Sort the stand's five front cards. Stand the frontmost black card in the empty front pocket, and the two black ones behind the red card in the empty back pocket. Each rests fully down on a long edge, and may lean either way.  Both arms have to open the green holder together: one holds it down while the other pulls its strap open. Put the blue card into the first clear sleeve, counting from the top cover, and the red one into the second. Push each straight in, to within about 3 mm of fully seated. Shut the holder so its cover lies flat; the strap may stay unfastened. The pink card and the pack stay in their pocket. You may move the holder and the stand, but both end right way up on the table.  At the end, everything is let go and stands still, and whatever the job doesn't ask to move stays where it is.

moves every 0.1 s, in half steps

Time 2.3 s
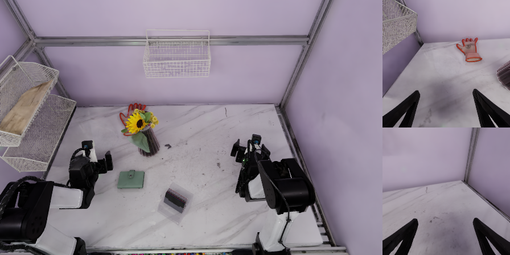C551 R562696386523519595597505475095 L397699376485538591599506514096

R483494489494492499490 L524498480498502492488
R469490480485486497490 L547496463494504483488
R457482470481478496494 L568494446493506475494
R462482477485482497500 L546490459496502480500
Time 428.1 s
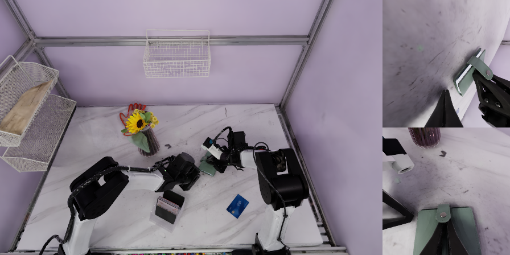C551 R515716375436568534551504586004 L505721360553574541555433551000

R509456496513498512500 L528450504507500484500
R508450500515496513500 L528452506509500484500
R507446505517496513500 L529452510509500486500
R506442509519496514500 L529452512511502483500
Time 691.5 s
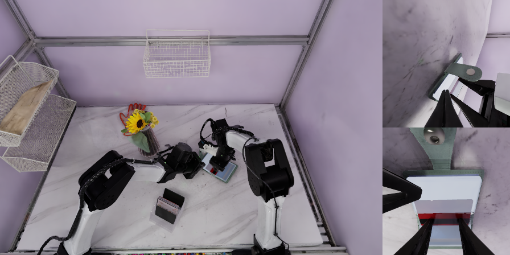C551 R527720370489599506560502580044 L511718372567562540550422537000

R474498520506496509500 L505504493
R474498520506496509500 L505504493
R476498520506496509500 L505504493
R474498520506496509500 L505504493
R476498520506496509500 L505504493
R476498520506496509500 L505504493
R476498520506496509500 L505504493
R476496520506496509500 L505504493
R476496520506496509500 L505504493
R476498520506496509500 L505504493
R476496520506496509500 L505504493
R476496520506496509500 L505504493
R476496520506496509500 L505504493
R476494520506496509500 L505504493
R476494520506496509500 L505504493
R476494520506496509500 L505504493
R476494520506496509500 L505504493
R476494520506496509500 L505504493
R476494520506496509500 L505504493
R476494520506496509500 L505504493
R475494518506496509500 L505504493
R476494520506496509500 L505504493
R476494520506496509500 L505504493
R476494520506496509500 L505504493
R475494518506496509500 L505504493
R475494518506496509500 L505504493
R476494520506496509500 L505504493
R476494520506496509500 L505504493
R476494520506496509500 L505504493
R475494518506496509500 L505504493
R477492517506496509500 L505504493
R477492517506496509500 L505504493
R479492517506496509500 L505504493
R479492515506496509500 L505504493
R481492514506496509500 L505504493
R481490514506496509500 L505504493
R483490514506496509500 L505504493
R482490512506496509500 L505504493
R484490512506496509500 L505504493
R484490512506496509500 L505504493
R482490512506496509500 L505504493
R482490512506496509500 L505504493
R484490512506496509500 L505504493
R484490512506496509500 L505504493
R484490512506496509500 L505504493
R484490512506496509500 L505504493
R484490512506496509500 L505504493
R482490512506496509500 L505504493
R482490512506496509500 L505504493
R482490512506496509500 L505504493
R484490512506496509500 L505504493
R484490512506496509500 L505504493
R486488509506496509500 L505504493
R491486506506496509500 L505504493
R493484506506496509500 L505504493
R497482503506496509500 L505504493
R497476503506496509500 L505504493
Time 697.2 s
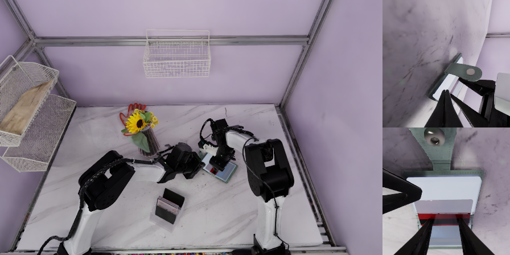C551 R527720370489599507560501580044 L511718372567562540550422537000

R496470501504496509500 L505504493
R495468503502510510500 L505504493
R493466506502524510500 L505504493
R490466510500538510500 L505504493
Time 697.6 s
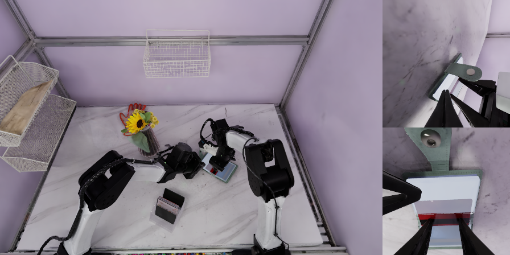C551 R527720370489599507564502577044 L511718372567562540550422537000

R490466512500548510500 L505504493
R493466514500554508500 L505504493
R491468516499556506500 L505504493
R492468518499556506500 L505504493
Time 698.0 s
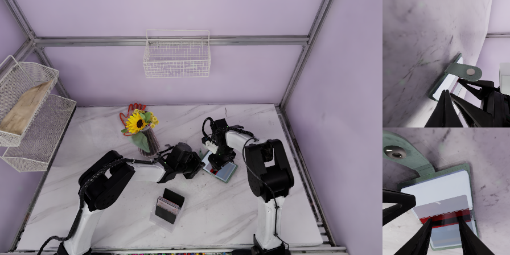C551 R526719370488599507580505559044 L511718372567562540550422537000

R491468523499556506500 L505504493
R493470524499558504500 L505504493
R495470526499558504500 L505504493
R495470524501558504500 L505504493
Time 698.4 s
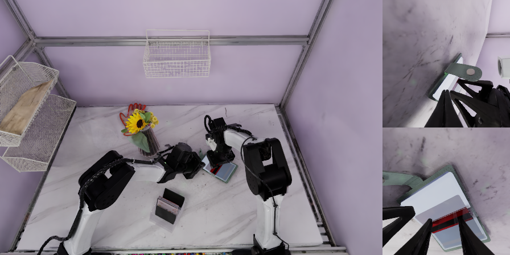C551 R525719371489599506593508535044 L511718372567562540550422537000

R495470524500558502500 L505504493
R495472524500558502505 L505504493
R495472526500558502505 L505504493
R497472525500558502505 L505504493
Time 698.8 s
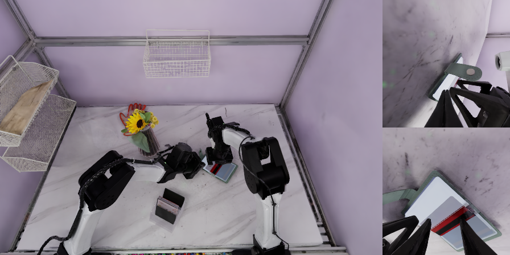C551 R524719372489599506599510509049 L511718372567562540550422537000

R499472523500558502500 L505504493
R498474521500556500509 L505504493
R496474519500554500508 L505504493
R496476517500552500516 L505504493
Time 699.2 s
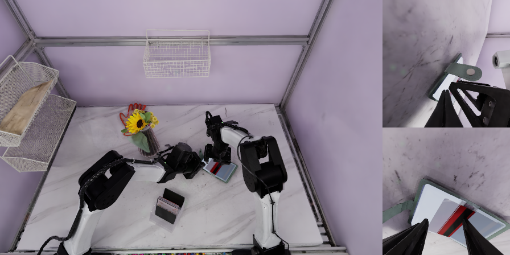C551 R523719373490599506598511483061 L511718372567562540550422537000

R497476513500550500512 L505504493
R496478511500550500517 L505504493
R496478511498550498511 L505504493
R496480511498550498517 L505504493
